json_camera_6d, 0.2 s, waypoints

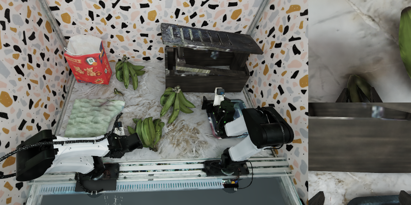R 326 -27 927, 1 -65 76, 100 -2 -3, 93. L -162 211 864, -9 8 99, 99 -13 10, 26. Camera 851, 0 -56 -83
{"right": {"position": [0.326, -0.027, 0.927], "rotation": [-0.037, -0.761, -0.647, 0.999, -0.019, -0.035], "gripper": 0.093}, "left": {"position": [-0.162, 0.211, 0.864], "rotation": [-0.137, -0.988, 0.070, 0.987, -0.129, 0.097], "gripper": 0.026}}

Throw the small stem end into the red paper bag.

{"right": {"position": [0.326, -0.027, 0.927], "rotation": [-0.037, -0.761, -0.648, 0.999, -0.019, -0.035], "gripper": 0.093}, "left": {"position": [-0.167, 0.207, 0.855], "rotation": [-0.117, -0.990, 0.079, 0.987, -0.108, 0.118], "gripper": 0.022}}
